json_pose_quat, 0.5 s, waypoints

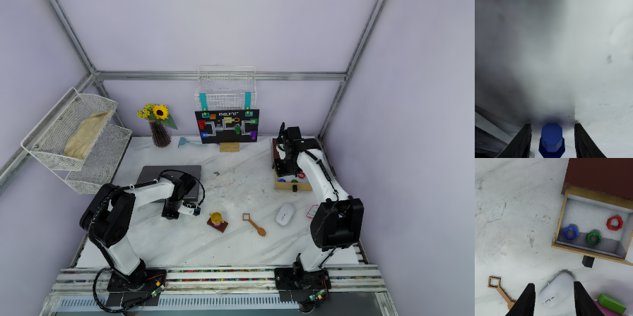R 363 -256 179, 30 4 -95, 17 -99 1, 38. L 257 230 16, 3 34 -94, -100 6 -1, 39. Camera -130 -54 881, 63 -1 -78, -1 -100 1
{"right": {"position": [0.363, -0.256, 0.179], "rotation": [0.010, -0.985, -0.084, -0.154], "gripper": 0.038}, "left": {"position": [0.257, 0.230, 0.016], "rotation": [0.127, -0.678, 0.715, 0.116], "gripper": 0.039}}

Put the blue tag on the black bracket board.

{"right": {"position": [0.362, -0.255, 0.178], "rotation": [0.010, -0.985, -0.082, -0.154]}, "left": {"position": [0.257, 0.230, 0.019], "rotation": [0.125, -0.680, 0.714, 0.114], "gripper": 0.000}}
